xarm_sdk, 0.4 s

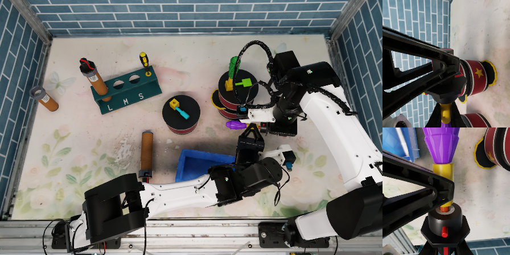R 277 -238 169, -2 -2 -100, 99 -15 -1, 20. L 278 -179 164, 93 -25 -27, -28 -2 -96, 14. Camera 10 -12 845, 37 1 -93, 0 -100 -1
right.set_servo_cartesian([276.8, -238.2, 168.8, -179.2, 1.0, 81.4])
right.set_gripper_position(178)
left.set_servo_cartesian([277.8, -178.6, 164.0, -105.5, -5.3, -103.8])
left.set_gripper_position(123)

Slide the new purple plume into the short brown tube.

right.set_servo_cartesian([276.3, -234.6, 167.8, -179.0, 0.1, 81.6])
right.set_gripper_position(74)
left.set_servo_cartesian([276.8, -179.1, 165.4, -105.4, -5.6, -104.4])
left.set_gripper_position(109)
